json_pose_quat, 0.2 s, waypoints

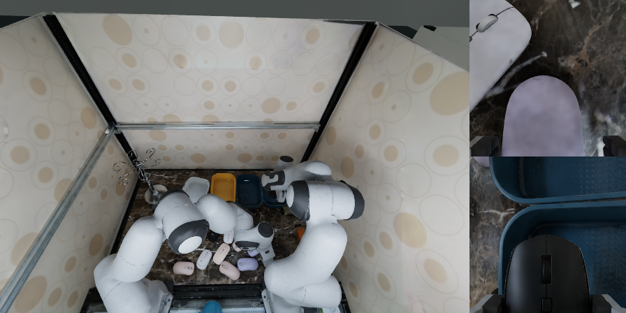R 496 -356 112, -14 1 -99, 99 -4 -14, 58. L 202 -216 25, 0 0 -100, -93 -36 0, 78. Camera -91 -49 1128, 66 -4 -75, -3 -100 3
{"right": {"position": [0.496, -0.356, 0.112], "rotation": [0.051, -0.721, -0.689, 0.049], "gripper": 0.058}, "left": {"position": [0.202, -0.216, 0.025], "rotation": [0.002, 0.825, -0.565, 0.000], "gripper": 0.078}}

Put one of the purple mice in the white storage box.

{"right": {"gripper": 0.018}, "left": {"position": [0.202, -0.213, 0.026], "gripper": 0.076}}
